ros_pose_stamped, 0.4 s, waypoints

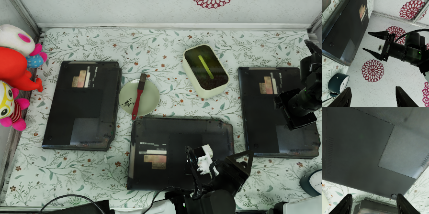R 302 -368 117, 4 -1 -100, -97 -25 -4, 59. L 163 -206 177, 64 -75 -17, 28 2 96, 59. Camera 54 23 821, 39 -2 -92, -5 -100 0
right_pose: {position: {x: 0.3022, y: -0.3684, z: 0.1172}, orientation: {x: -0.792, y: 0.610, z: -0.021, w: 0.009}}
right_gripper: {position: 0.0590}
left_pose: {position: {x: 0.1627, y: -0.2063, z: 0.1769}, orientation: {x: 0.682, y: 0.343, z: 0.150, w: 0.628}}
left_gripper: {position: 0.0588}

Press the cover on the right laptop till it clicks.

finished: true
